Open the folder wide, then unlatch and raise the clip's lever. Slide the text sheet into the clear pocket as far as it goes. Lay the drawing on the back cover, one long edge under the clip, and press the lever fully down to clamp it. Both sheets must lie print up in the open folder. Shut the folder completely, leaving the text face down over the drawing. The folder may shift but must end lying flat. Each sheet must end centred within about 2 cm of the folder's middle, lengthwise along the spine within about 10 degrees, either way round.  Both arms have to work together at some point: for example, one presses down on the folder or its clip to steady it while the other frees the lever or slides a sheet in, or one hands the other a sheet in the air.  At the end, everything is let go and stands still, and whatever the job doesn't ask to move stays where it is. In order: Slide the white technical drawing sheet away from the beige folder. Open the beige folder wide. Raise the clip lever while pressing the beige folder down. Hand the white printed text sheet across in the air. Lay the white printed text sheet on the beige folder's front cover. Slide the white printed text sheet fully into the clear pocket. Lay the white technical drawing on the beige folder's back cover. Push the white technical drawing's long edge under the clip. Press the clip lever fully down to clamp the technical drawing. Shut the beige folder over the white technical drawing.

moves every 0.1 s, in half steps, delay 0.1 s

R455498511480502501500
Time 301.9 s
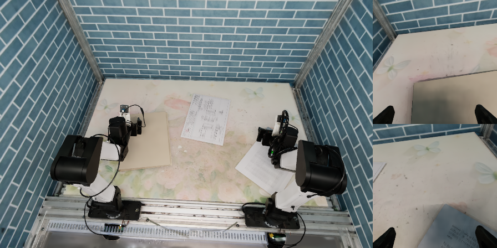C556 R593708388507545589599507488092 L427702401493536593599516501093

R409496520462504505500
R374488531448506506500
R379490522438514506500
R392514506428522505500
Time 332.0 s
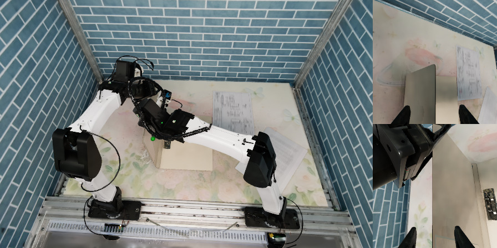C556 R459661374461558572581558497045 L462667411543566561586449495056

R507512455497508486513 L500498506
R541496453495508486509 L500500504
R589530480484502477505 L488504505500500496500
R625554503476494472500 L474508504498500494500
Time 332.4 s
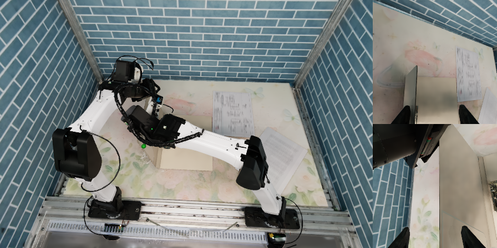C556 R456661367462560570584555498059 L462667411543565562586449495056

R642576520468488466500 L464512503495502492500
R643592534463482464500 L458514501495504490500
R632606525461476463500 L462514499495508490495
R627612511457470461500 L468516496495510490495
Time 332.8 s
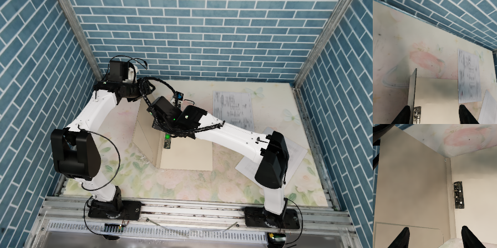C556 R478669373471574560591541492059 L456668412544565562584446498055

R619612506457466463500 L460524497493514488492
R617610504457466463500 L450536497489516489494
R606622501453466465500 L438552498483518487491
R592634498449468465500 L433562495479520485494
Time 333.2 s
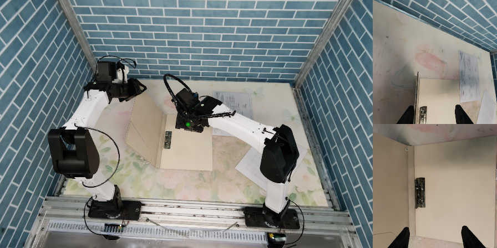C556 R498683378480589542597524496059 L446670414547563561582442497046

R574664495443468464500 L427570493479524483492
R564690492437470460500 L421570493483526483494
R549674489443474466500 L423582493485528485493
R541646487454478473500 L427594491487528487495
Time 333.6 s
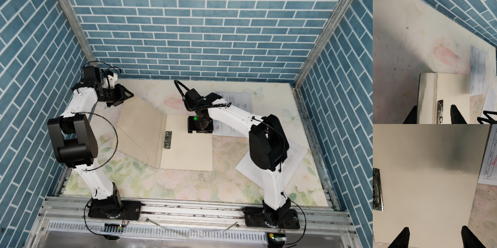C556 R511709382495599514600505506059 L428685415553568551578438501035

R529606482469486484500 L443600488487528489495
R519584481479490491500 L451602487489526491500
R513558479486496495500 L465598488491522493500
R513548479488498495500 L473596490494518494500
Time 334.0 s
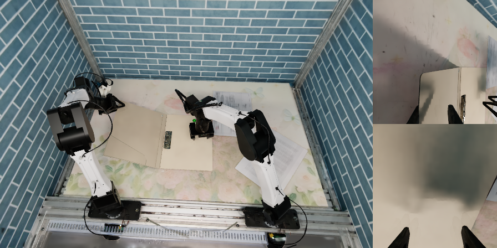C556 R512719383498600507599501512059 L417703415557571542578438499031

R516544475485500493500 L483582491498514494500
R518542473483500491500 L488572495500510494500
R518542471483500491500 L484554495502508494500
R518542471483500491500 L476546494500506494500
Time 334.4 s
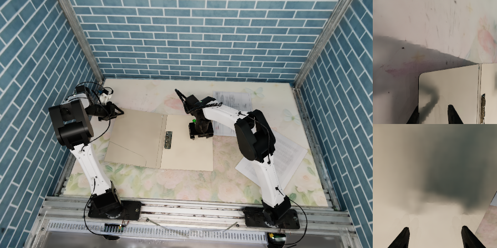C556 R512720383497600507599502512059 L413715416558572539579439496031

R516538475485502493500 L475512490497504492500
R513522481490502495500 L477480492497504490500
R507508489494502496500 L509448479504502498500
R507506491 L539438461506500502500
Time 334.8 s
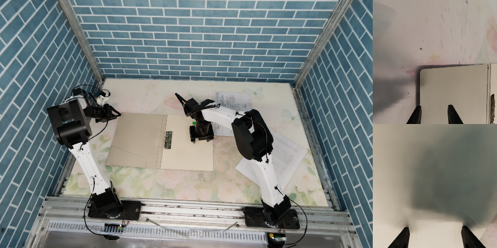C556 R513724381499600503599500512059 L408716416556572540580440495031

R507506491 L585450426513496513500
R507506491 L612456416524492526500
R507506491 L627468417532488534500
R507506491 L616476434539484539500
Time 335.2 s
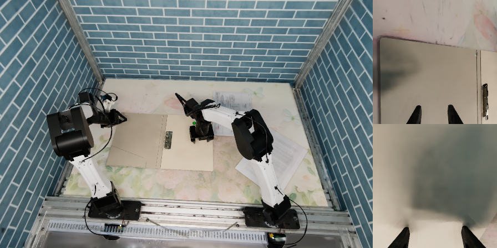C556 R513724381499600502599500512059 L423711401551574543584447492031

R506506494 L603478447543478541500
R506506496 L595478451545474541500
R504504496 L595478449545470541500
R504504496 L591476450545466539500
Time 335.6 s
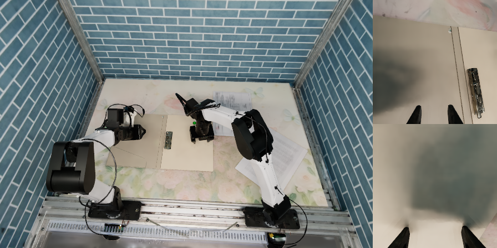C556 R514724381500600501599500512059 L447710385536574557593469483031

R504504496 L577488457543464537500
R504504496 L564500463540462533500
R504504496 L543522477538462531500
R504504496 L535538486536464530500
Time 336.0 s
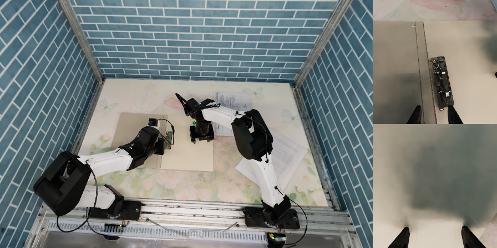C556 R514724381500600501599500512060 L468709373523566572597489479031

R504504496 L506528502527468520500
R504504496 L485504513521472509500
R504504496 L475482522516478501500
R504504496 L477488516510484501500
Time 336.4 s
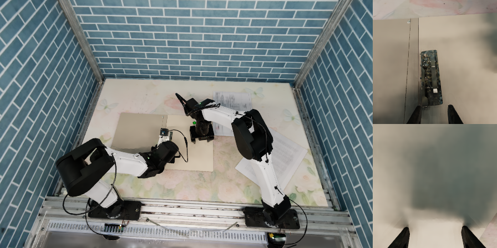C556 R514724381500600501599500512060 L474715370511560580599501486031

R504504496 L481496509506488504500
R504504496 L482500507504490504500
R504504496 L484502505502494504500
R504504496 L488506501
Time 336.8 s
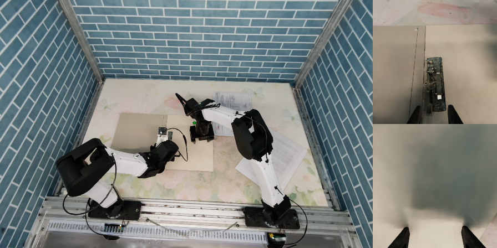C556 R514724381500600501599500512060 L472713372507556582600500491031

R504504496 L492508499
R504504496 L496508496
R504504496 L500506498
R504504496 L500504498
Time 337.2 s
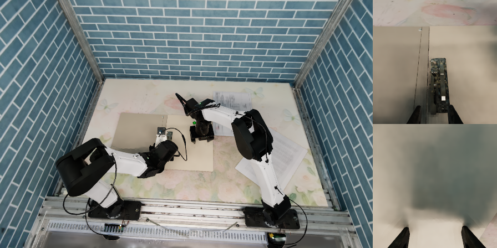C556 R514724381500600501599500512060 L471713372506556583600501492031

R504504496 L500504498
R504504496
R504504496
R504504496
R504504496
R504504496 L500524504498500502500
R504504496 L501548510
R504504496 L501554510
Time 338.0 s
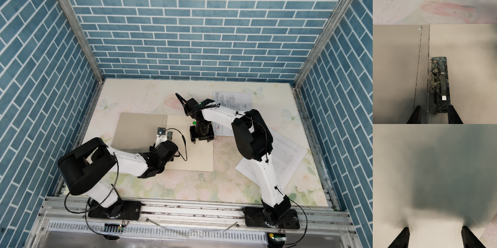C556 R514724381500600501599500512060 L471716372505557582600502493031

R504504496 L505540510
R504504496 L513510511505500492470
R504504496 L517496511505502490470
R504504496 L508496505502502494488
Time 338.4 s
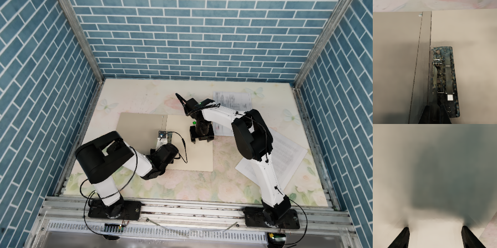C556 R514724381500600501599500512060 L470723373503557582600504493007

R504504496 L506498504502500496494
R504504498 L506498504502500496494
R504504496 L506498504502500496494
R504504496 L506492504488500497494
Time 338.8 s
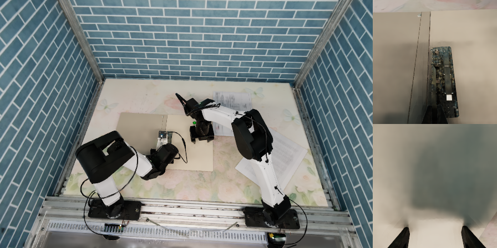C556 R514724381500600501599500512060 L470723373504557582600504493007

R502504496 L504486504476500498494
R502504496 L504482504464500499494
R502504496 L504480502456500499494
R502504496 L502480500454498499494
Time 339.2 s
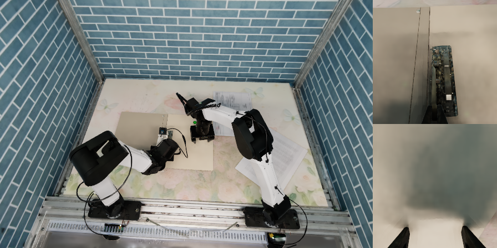C556 R514724381500600501599500511060 L471721374504565576600503492007

R502504494 L502482496452498501494
R500504494 L500482494452498501494
R497504492 L497482492452498501494
R497504490 L497482492450496501494
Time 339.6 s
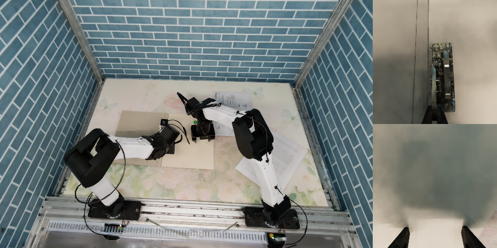C556 R515724382500600501600500510060 L471718376503580560600502491007

R497504492 L498482494450496501494
R497506492 L498484494450496501494
R497504490 L498486494452496501494
R497504490 L498486496452496501494
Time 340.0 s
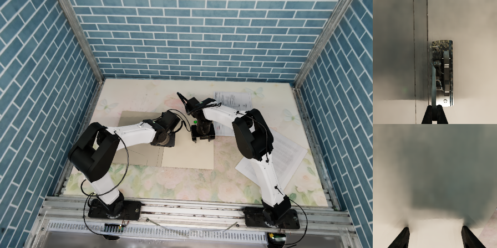C556 R515724382500600501600500510060 L471715378502591541600502491007

R497504492 L498488496452496501494
R497504492 L498488498452496501494
R497504490 L498490498452496501494
R497504490 L498492498454496501494
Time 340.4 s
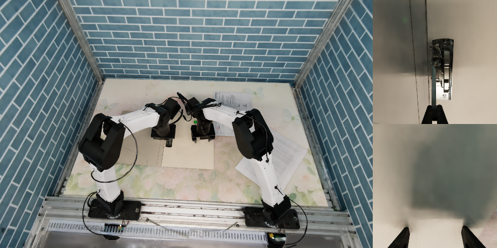C556 R515724382500600501600500510060 L472712380501598519600501491007

R497504492 L498494498456496501494
R497504490 L498496496464496503494
R497504490 L498498496464496503494
R497504492 L498498496464496503494
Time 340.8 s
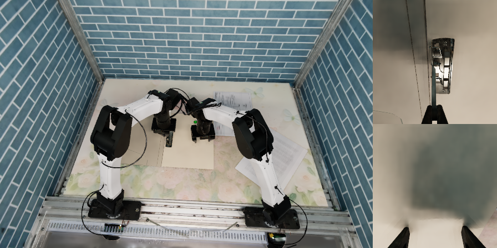C556 R515724382500600501600500510060 L472710382500600501600500491007

R497504490 L498498496468496502494
R497504490 L497502492476496502494
R497504490 L497504488486496501494
R497506490 L497504486490496501494
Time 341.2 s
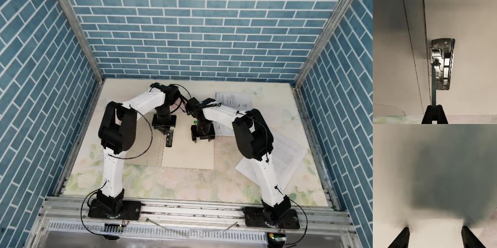C556 R515724382500600501600500510060 L472709383499599489600500491007

R497504490 L497506486490496501494
R497504490 L497506486490496501494
R497506490 L497506488492496501494
R497506490 L497506490492498503494
R497504490 L497506490492498503494
R497504490 L495506490492498503514
R497504490 L497506490494498502509
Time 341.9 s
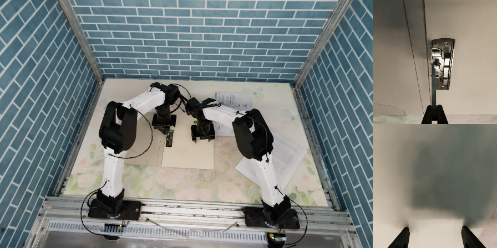C556 R515724382500600501600500510060 L472709384499599489600500491008

R497504490 L497504490494498502507
R497504490 L497494488
R497504490 L499486488
R497504490 L499486488
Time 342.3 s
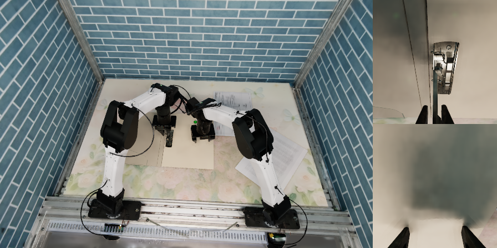C556 R515724382500600501600500510060 L472712384498599487600501493016

R497504490 L499488490
R497504490 L499488492498500500514
R497506490 L500488496500500498514
R497468492 L501464490508500497508
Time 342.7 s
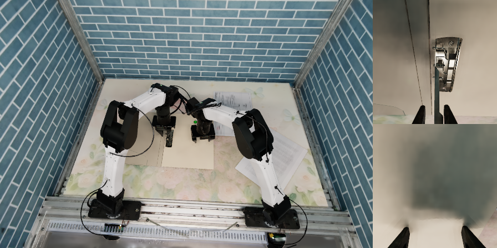C556 R515724382500600501600500510060 L471712383498599485600501493026

R499432490 L501440484518502497500
R531420490500504500500 L508426471526508496500
R554410502506514506500 L519428463530516494500
R593418508513524509507 L533446456532526494510
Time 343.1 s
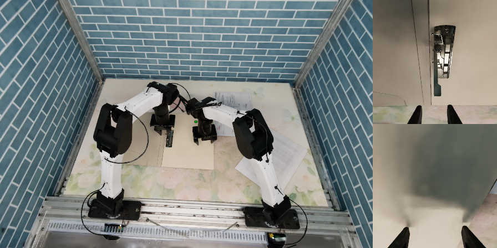C556 R520721377506600493599495509060 L472701378501600493599498490029

R623422513519534511507 L539464457534530494510
R636434519521538513508 L543470461538534493511
R630446525525538512505 L548468467541534491506
R626452529527536512507 L550464470543536489509
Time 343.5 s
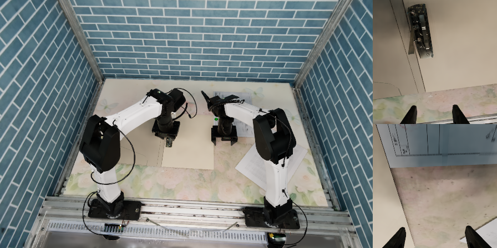C556 R542717373506599489599493491069 L477695368504600504597497476043

R626454529529534510505 L550464474545536489507
R628454531529532508507 L552462476545536489510
R633456533528530506500 L554462474545536489506
R636458531528530504506 L540474493535524492500
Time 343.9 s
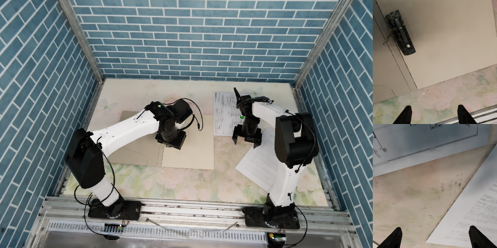C556 R566715371503599489594494467078 L484690358512597519590497457054

R640460528526528502500 L525486512526512494500
R642460526526528500507 L514496525518504497500
R646458526526528498505 L508500528514502499500
R646462526526526496507 L508502524512502499500
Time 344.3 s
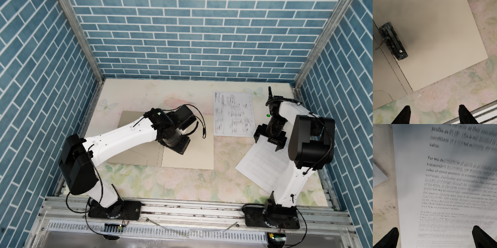C556 R590715369499599489585495447086 L488687355516595526587499450056

R649464532526526494500 L508502522512502499500
R631484535524514492500 L507502520510502497500
R613506532520502493500 L505502514506500498500
R568504533518494493500 L505500510
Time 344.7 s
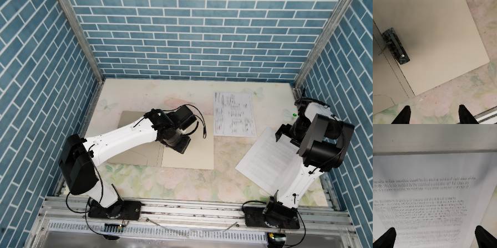C556 R612715368497600492574497433091 L488687357517594529586501449056

R543488541519492491500 L502500504
R525470548523490488500
R523464548523492488500
R523466546523494490500
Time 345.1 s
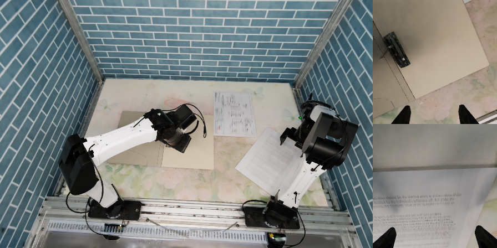C556 R617719366496599491575497434091 L489687358518594531586500449056

R521466545521496490500
R519468539519498491500
R512474525516498493500
R505480514510500495500
